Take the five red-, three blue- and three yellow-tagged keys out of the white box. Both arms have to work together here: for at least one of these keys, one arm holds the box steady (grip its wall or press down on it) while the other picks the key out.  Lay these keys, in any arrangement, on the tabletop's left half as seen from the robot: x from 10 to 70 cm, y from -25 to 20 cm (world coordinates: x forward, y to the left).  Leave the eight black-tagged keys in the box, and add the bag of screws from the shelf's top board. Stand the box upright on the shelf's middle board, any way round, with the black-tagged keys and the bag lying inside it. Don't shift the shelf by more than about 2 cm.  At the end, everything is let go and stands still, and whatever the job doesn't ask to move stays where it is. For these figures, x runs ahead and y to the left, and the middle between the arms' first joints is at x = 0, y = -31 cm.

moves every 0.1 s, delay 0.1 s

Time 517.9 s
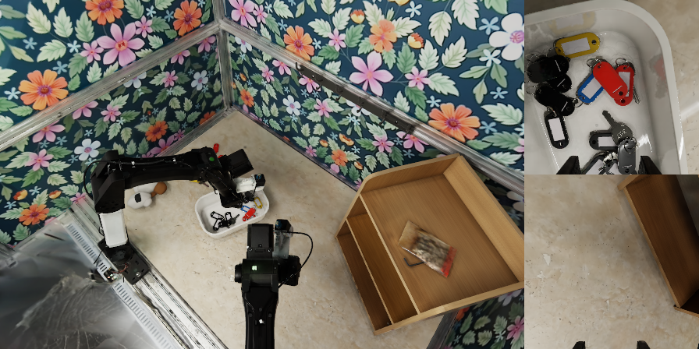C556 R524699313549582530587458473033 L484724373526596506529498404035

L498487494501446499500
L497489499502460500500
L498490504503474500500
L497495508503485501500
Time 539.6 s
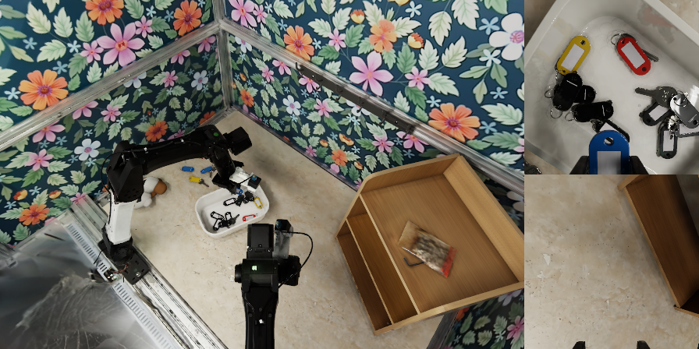C556 R524699313549582530587458473033 L481724384522597487454499411022

L502491499
L501495500
hold
hold
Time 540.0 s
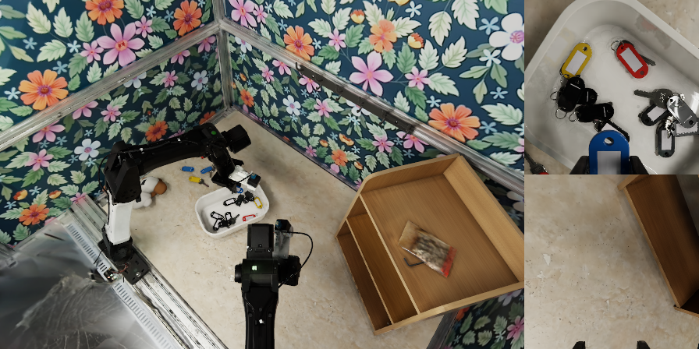C556 R524699313549582530587458473033 L481720384525596487453501412022

L500502501
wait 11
L494501528501492501508
L489501556503484502500
L486501581504477502500
L481507592504473504500
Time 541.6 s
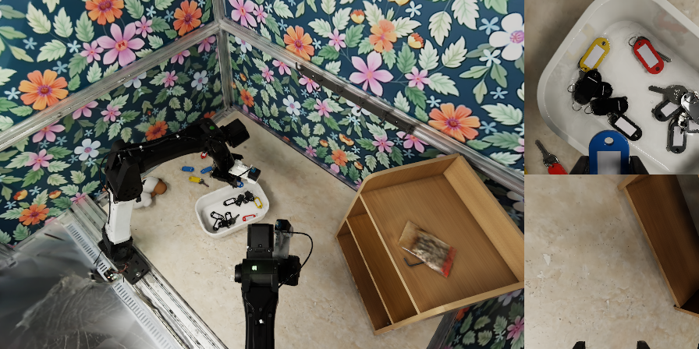C556 R524699313549582530587458473033 L482718392528596492459504409022

L482527576502477506500
L486543559501481506500
L497559532499488505500
L509566518500493503500
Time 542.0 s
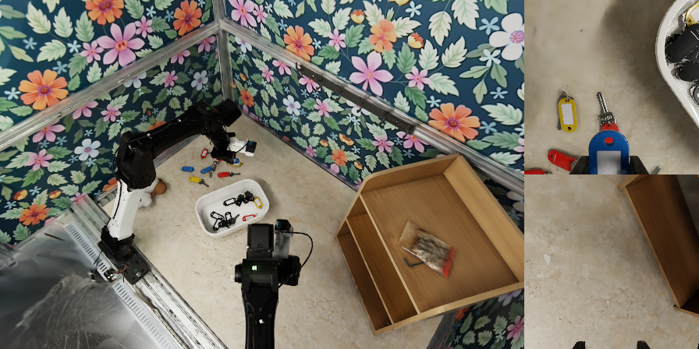C556 R524699313549582530587458473033 L476724416526597501481507402022

L520563507501496501500
L528559503501497501500
L530548502
L527540502
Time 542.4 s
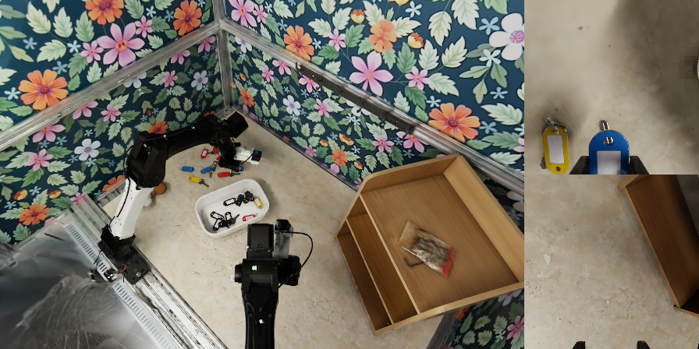C556 R524699313549582530587458473033 L482740418524597502483506402022

L513535504500497502500
L506521506500497501500
L503508508501497500514
L503504508502497499513
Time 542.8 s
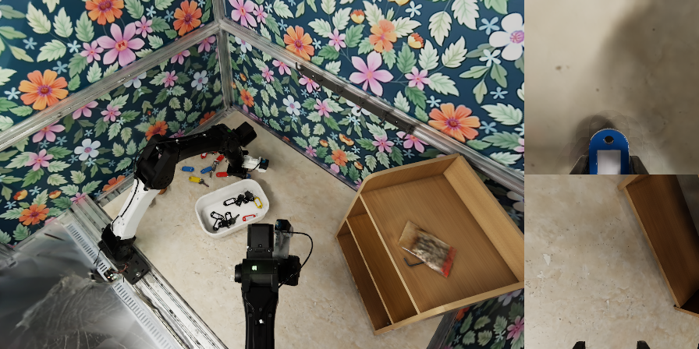C556 R524699313549582530587458473033 L486749416523597501483505402024

L502505507501498500508
L500506506
L499506504
L498507502
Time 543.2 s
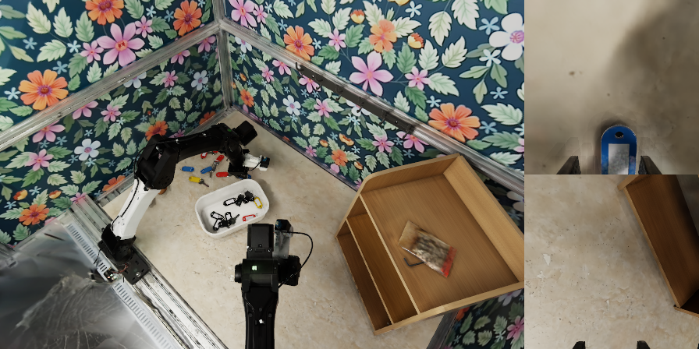C556 R524699313549582530587458473033 L487748417525597503484507402035

L498506501
L498504501
L498477501
L498452501
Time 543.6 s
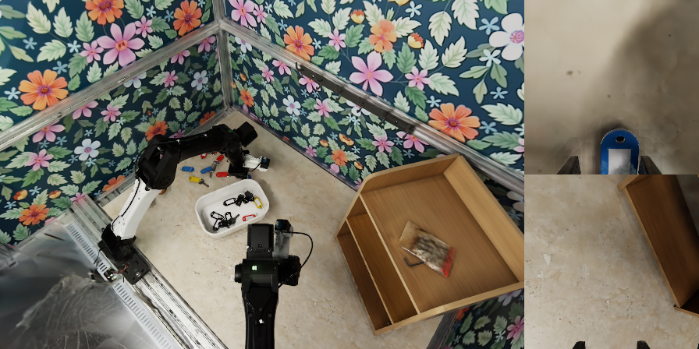C556 R524699313549582530587458473033 L487749418523597502485506401035

L497430499
L494422495
L487432473496497500500
L482447454493494500500
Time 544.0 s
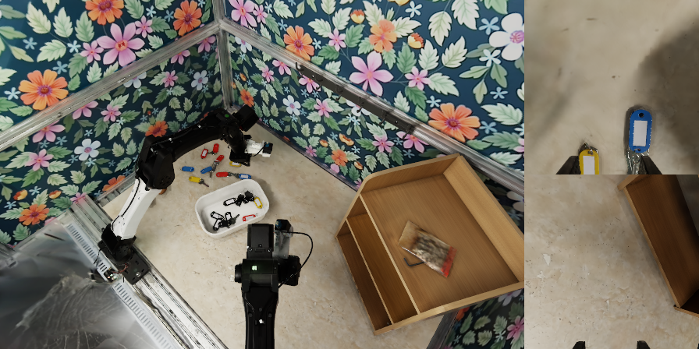C556 R524699313549582530587458473033 L491728422529595508486512402035

L480476428489489498500
L488483416490487492500
L499486411493485486500
L509486418496483480500
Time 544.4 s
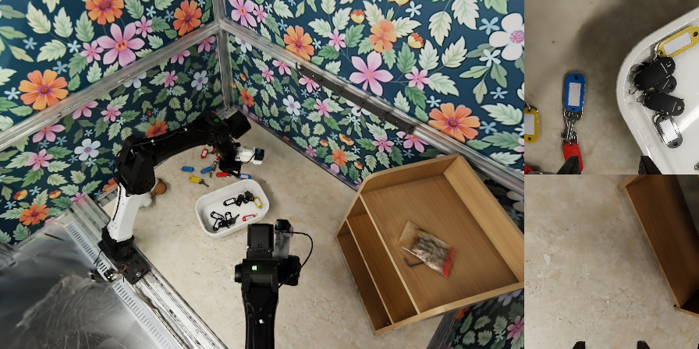C556 R524699313549582530587458473033 L481724401524597500496501400035

L513491427497481478500
L512496431497480478500
L514511453498484482500
L515524474499488485500
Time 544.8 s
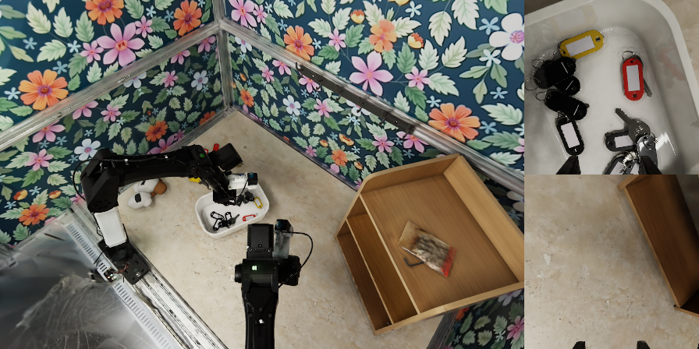C556 R524699313549582530587458473033 L480727375535594500511496401035

L515517494501491488500
L511506502502494491500
L512494502502497493500
L508494501502499495500
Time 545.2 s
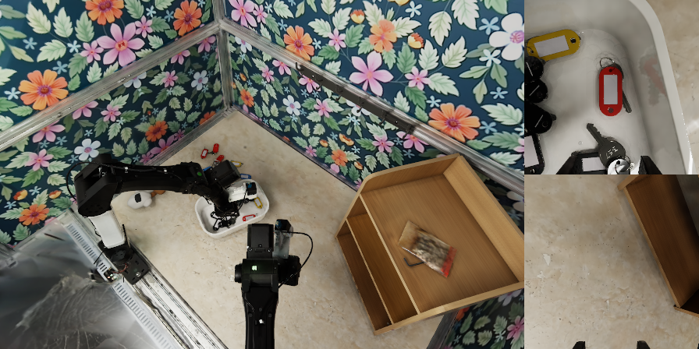C556 R524699313549582530587458473033 L482733371542591503520494402035

L503496499501500497500
L502497499
L501497498
L499498498
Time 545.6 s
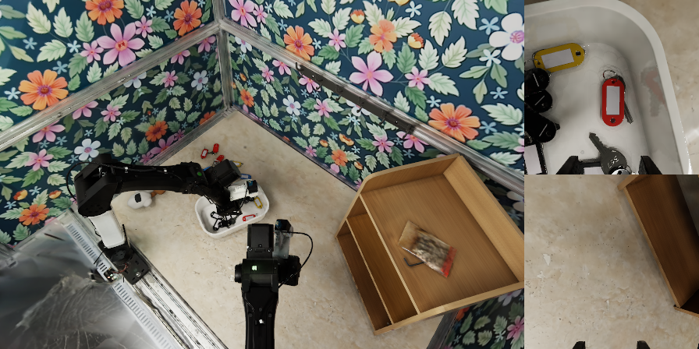C556 R524699313549582530587458473033 L484732372545589504521494402035

L499498497
L499498497
L500497498
L500496500
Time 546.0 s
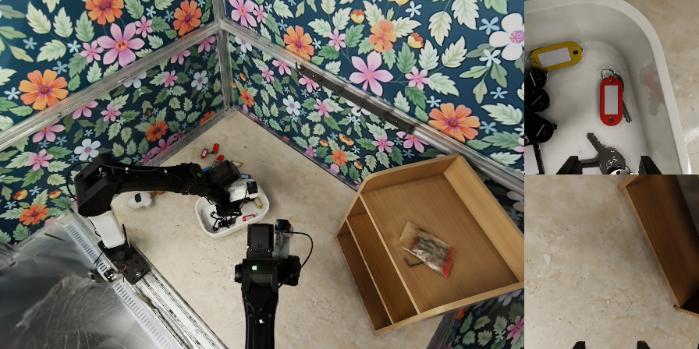C556 R524699313549582530587458473033 L484733371544590504520494402035

L500496500
L500498500
hold
hold
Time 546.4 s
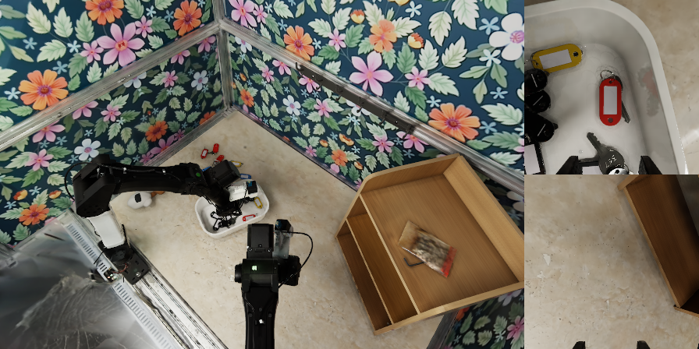C556 R524699313549582530587458473033 L484732371545589504520494402035

hold
L507514501
L513526503
L515531503
L514537502
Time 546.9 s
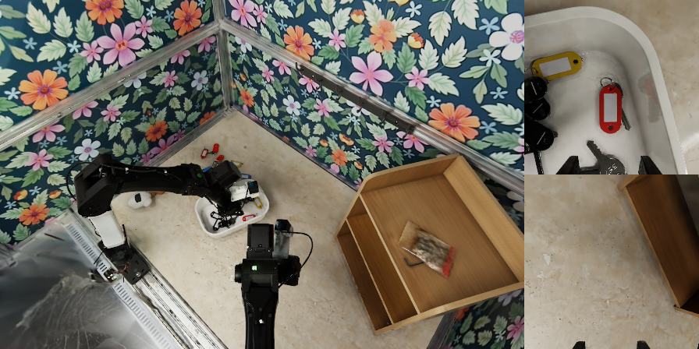C556 R524699313549582530587458473033 L486734371547588505520495402035

L513533502
L514528502
L512525502
L510522502
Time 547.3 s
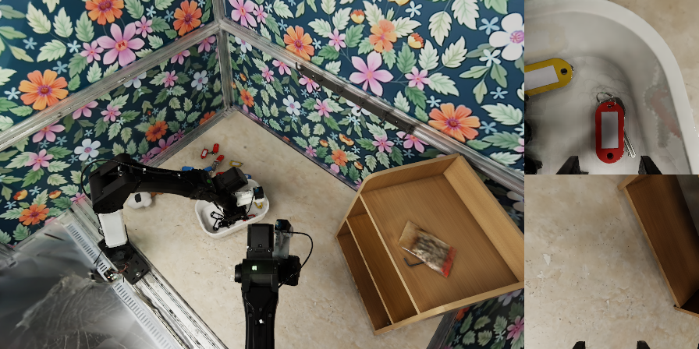C556 R524699313549582530587458473033 L489742371546589504519494402035

L508517502
L507516501
L507516501
L507517501
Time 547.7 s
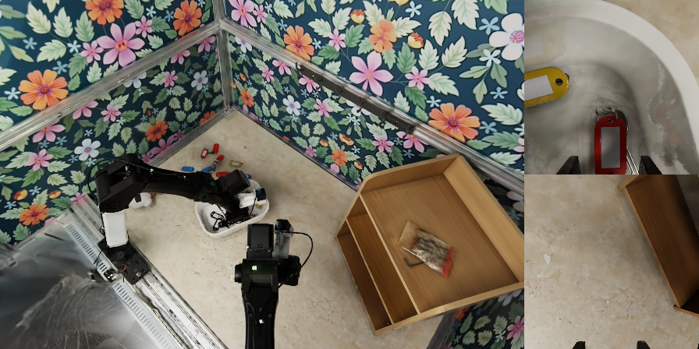C556 R524699313549582530587458473033 L491745372546589504519494402035

L507517501
L507516501
L506512501
L506509502
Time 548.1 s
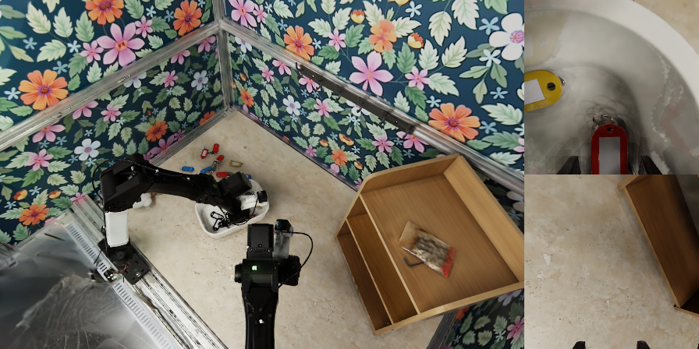C556 R524699313549582530587458473033 L492748372546589504519494402035

L505508502
L504508502
L504508502
L504508501
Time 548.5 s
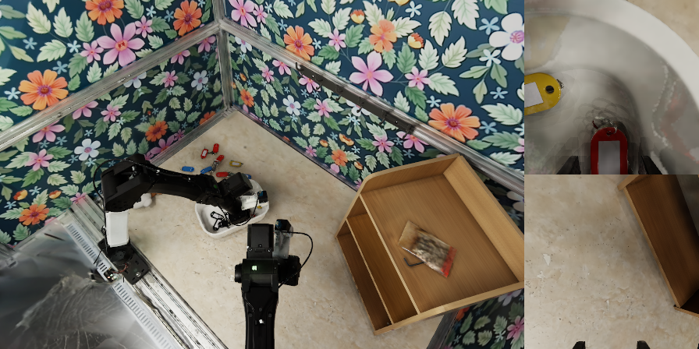C556 R524699313549582530587458473033 L492749372546589504519494402035

L503506501
L502503501
L500503500
L500503500
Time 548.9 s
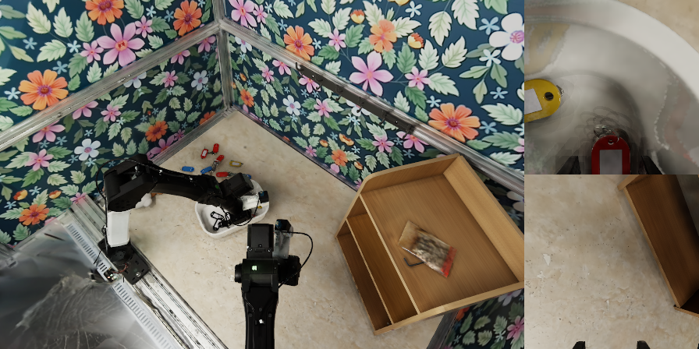C556 R524699313549582530587458473033 L493749372546589504520494402035

L499503499
L499503499
L498503499
L498503499
L498503499
L498503499
L498503499
L498503499
L498503499
L498503499
L498503499
L498503499500500501479
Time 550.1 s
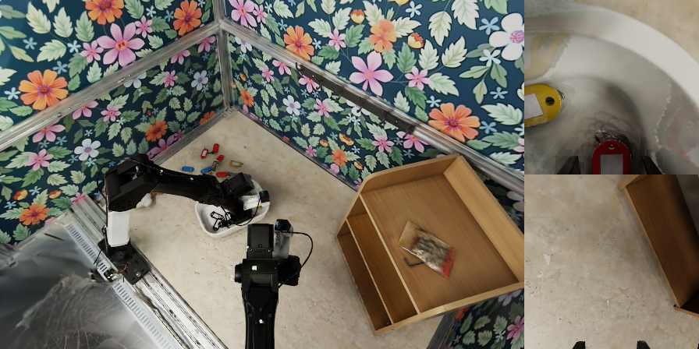C556 R524699313549582530587458473033 L494749372546589504520494402035

L498503499500500501479
L497503498499501501488
L497503498499501501493
L497502498499501501493
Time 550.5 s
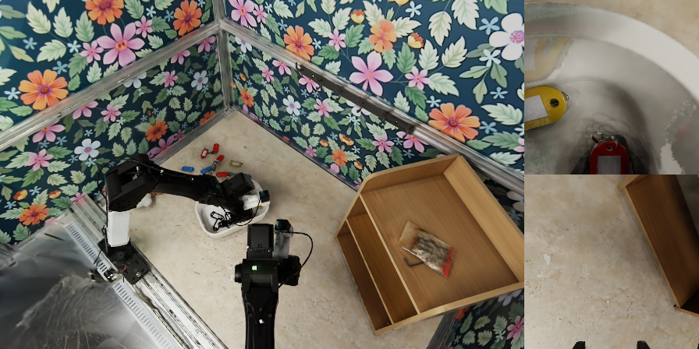C556 R524699313549582530587458473033 L494750373546588505521495402022

L497502498499501501493
L497502498
L497502498
L494487497
L490471497
L484449500500501502490
L480428505501500503490
L481411524503501508490
L480404544505500514490
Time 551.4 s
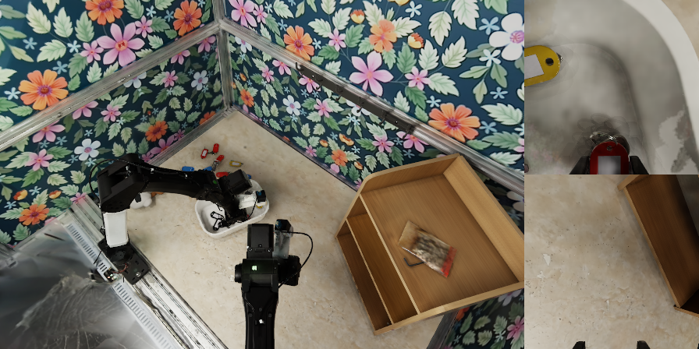C556 R524699313549582530587458473033 L488742371538592502519494402022

L480430538505500513490
L476467519502500512490
L474500499499501512490
L482503497499501508490
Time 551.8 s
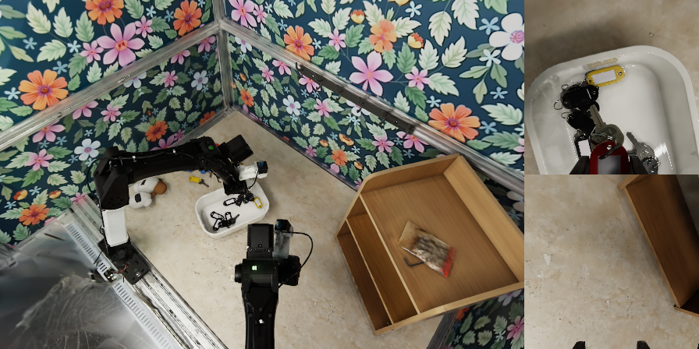C556 R524699313549582530587458473033 L487721382532595505521498402022

L493494502502501502490
L498489505504500499490
L501489505504500498490
L502488505504500497490
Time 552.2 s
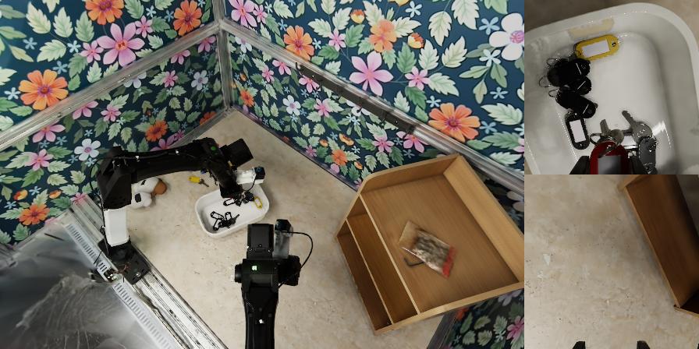C556 R524699313549582530587458473033 L483724380524597502520497402022

L503488504503500496490
L504488503502500496490
L504490502502500496490
L504493501501500497490
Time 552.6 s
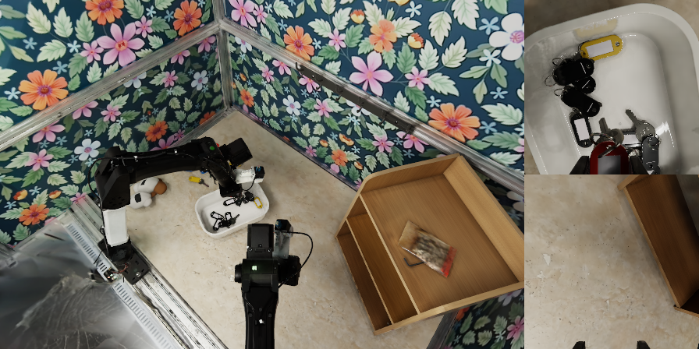C556 R524699313549582530587458473033 L483723381525597504519499402022

L504496501
L503498501
L503498501
L503498501
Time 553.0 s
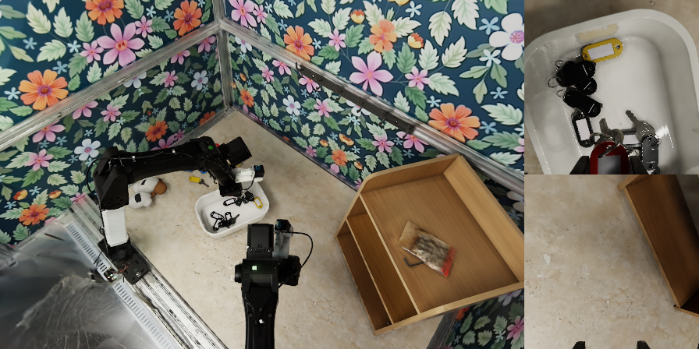C556 R524699313549582530587458473033 L483721381526596505519499402022

L502499501
hold
hold
hold
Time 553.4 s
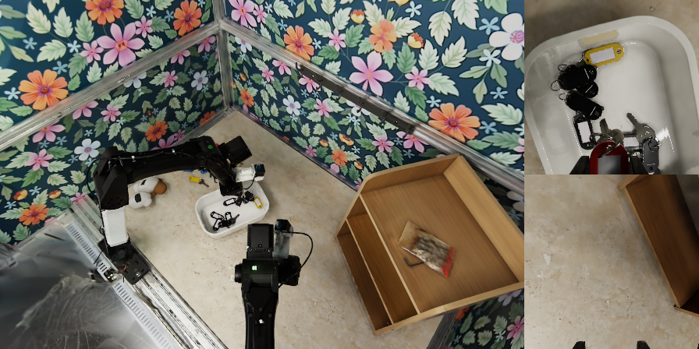C556 R524699313549582530587458473033 L484721382527596505519500402022

hold
L473502509499495502508
L447502518499490504500
L423503525498486506500
L415503527498484507500
L415506524497486508500
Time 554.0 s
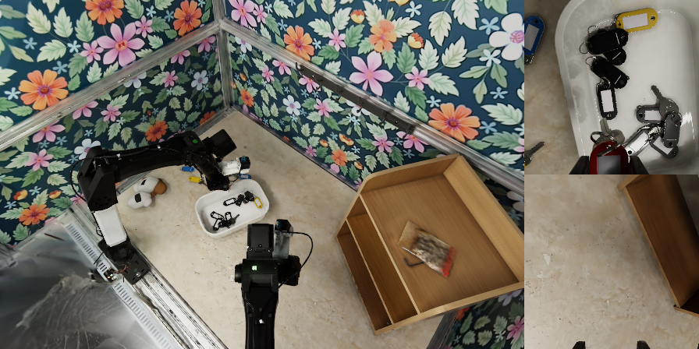C556 R524699313549582530587458473033 L469720388526596508531500405022

L415510519495487509500
L426528513495490508500
L439544507495493508500
L459559496495498506500
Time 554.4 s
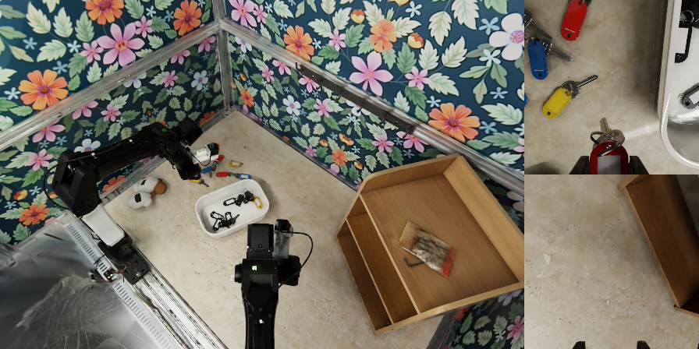C556 R524699313549582530587458473033 L444722398519598511547501412022

L475563494497501503500
L481558492
L480552492
L482542494
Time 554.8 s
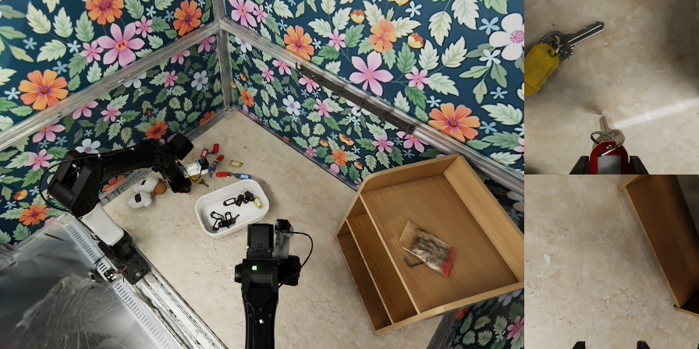C556 R524699313549582530587458473033 L435738396516598509548501412022

L476544484497501502500
L482532485495501503500
L492518495
L497510498499500500514
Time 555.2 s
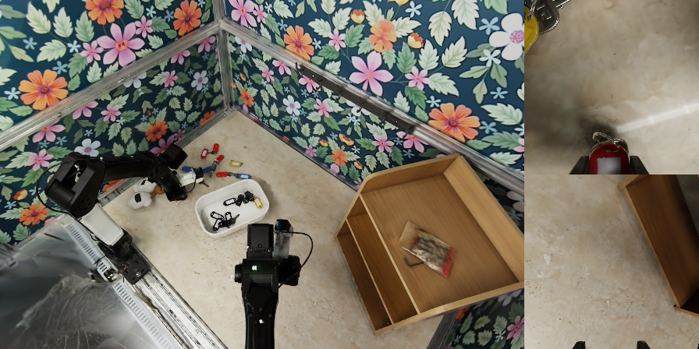C556 R524699313549582530587458473033 L429748393516598510548501412022

L496510495497500501513
L495511493496500502508
L494511491495500502500
L494511491496500502500
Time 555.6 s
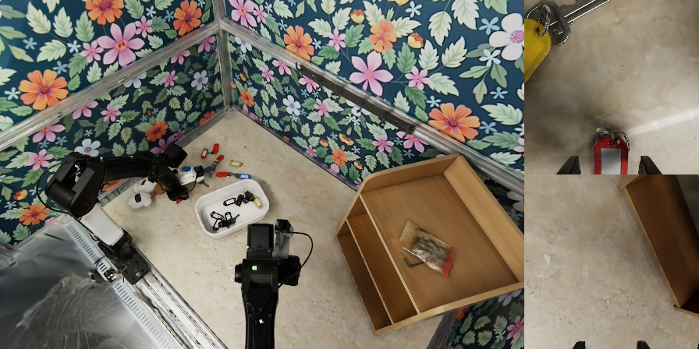C556 R524699313549582530587458473033 L430748394517598512547502412035

L495508493496500502500
L498504496
hold
L500473499
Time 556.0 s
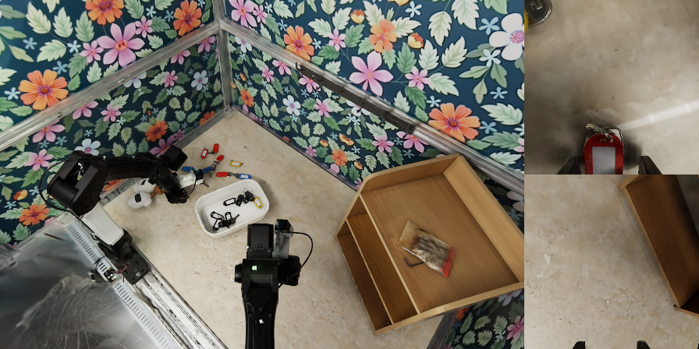C556 R524699313549582530587458473033 L428750392515599508547500412035

L500446498
L501421499
L500410498
L517428486497497498495
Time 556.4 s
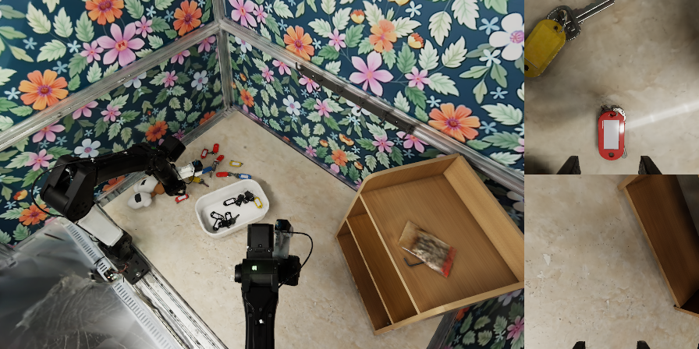C556 R524699313549582530587458473033 L430735395517598511547502412035

L534450474492494498495
L557477467489491497495
L572493468488488495495
L578502474489484493495
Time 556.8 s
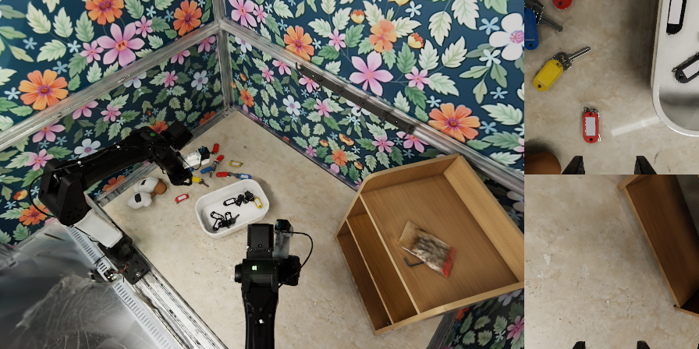C556 R524699313549582530587458473033 L443719390520598509548498412028

L581502479491481491495
L586497484494481489495
L590494486495481487495
L591496486495481487495
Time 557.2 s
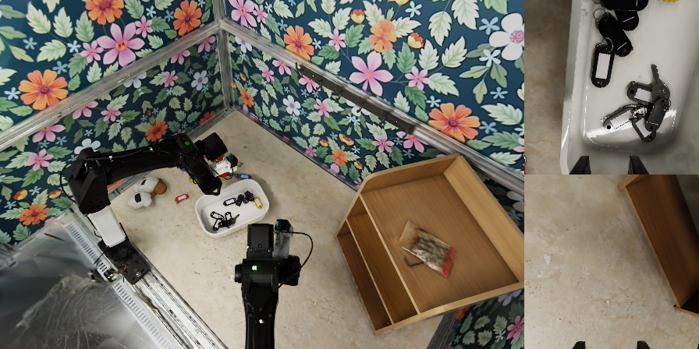C556 R524699313549582530587458473033 L468722382523597502557488419021

L589500486495481488495
L568517490496484490495
L548533494497488492495
L525526498499491495495
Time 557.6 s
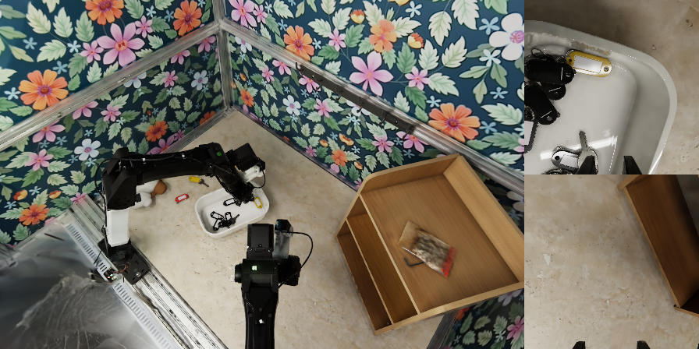C556 R524699313549582530587458473033 L492727377531595500566479427014

L515514501500494496495
L511501502501496496495
L508497502501497496495
L506497500501498498495
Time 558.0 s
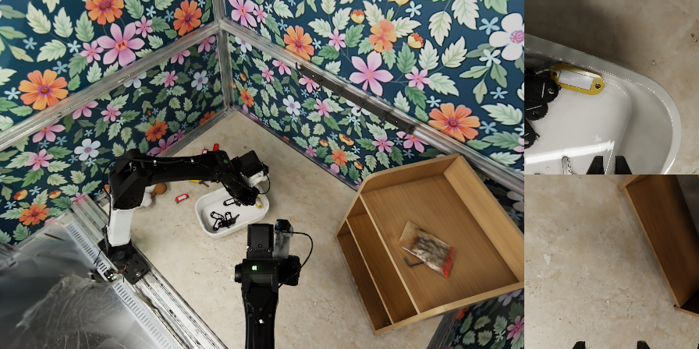C556 R524699313549582530587458473033 L495732378533594501569476432003

L505498499
L503498499
L503498499
L502499499501500499508
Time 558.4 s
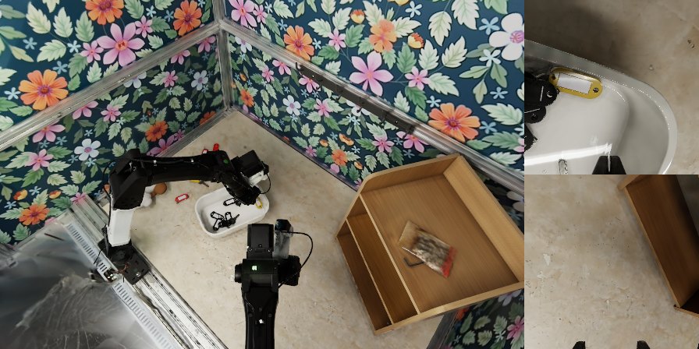C556 R524699313549582530587458473033 L496732378534594501570475433000

L502499499
hold
hold
hold
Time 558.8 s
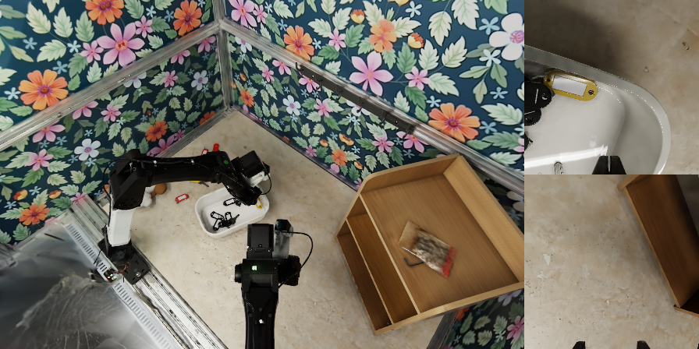C556 R524699313549582530587458473033 L497732377535594502570475433000

hold
L504514500
L508526500
L509529499
L510532500
L510527502
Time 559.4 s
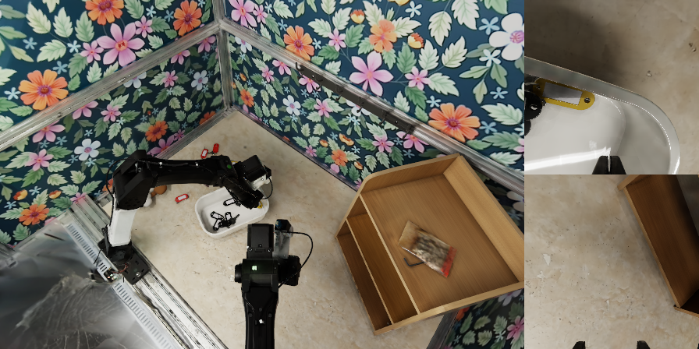C556 R524699313549582530587458473033 L499737377535594501569475432000

L511522503
L509520503
L507518502
L505515502
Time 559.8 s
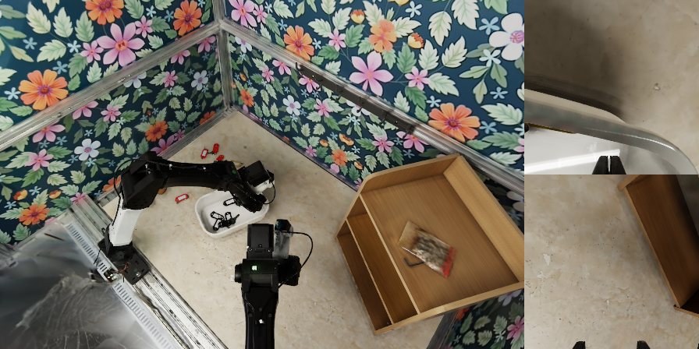C556 R524699313549582530587458473033 L501743377535593502569475432000

L504515501
L503515501
L503516501
L503516501
